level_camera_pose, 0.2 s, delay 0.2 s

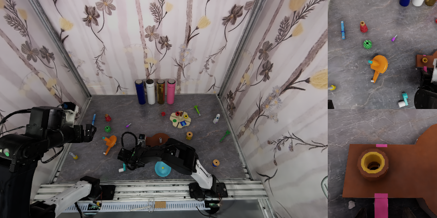R -124 851 382, 8 69 72, 100 -2 -9, 37. L -344 509 311, 4 74 67, 100 -4 -2, 101. Camera 877, 0 77 64, 100 0 0
R469713345508569572600498491037 L414627328504574567600496498101

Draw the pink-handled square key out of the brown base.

R468713346506571570600501491037 L414627328504574567600496497101
